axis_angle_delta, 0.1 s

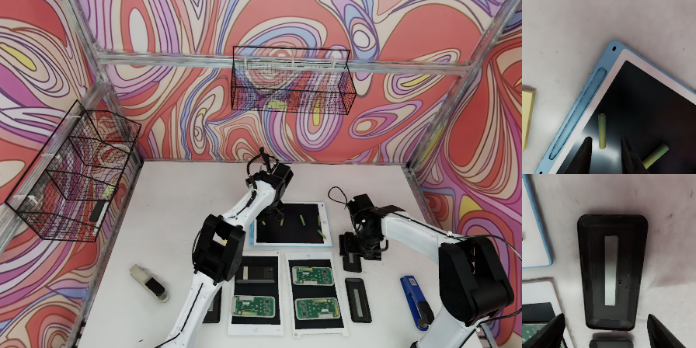R 318 -219 43, 7 2 -100, -15 -99 -3, 75. L 473 64 47, 25 9 -96, 50 -87 5, 24. Camera -87 114 894, 66 -4 -75, -3 -100 3

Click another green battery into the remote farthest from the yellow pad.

right position: 0.0 0.0 0.0; rotation: -0.06 -0.32 -0.95 0.1; gripper: 7.4
left position: -0.3 0.2 -2.4; rotation: 0.53 0.85 0.00 2.8; gripper: 2.5
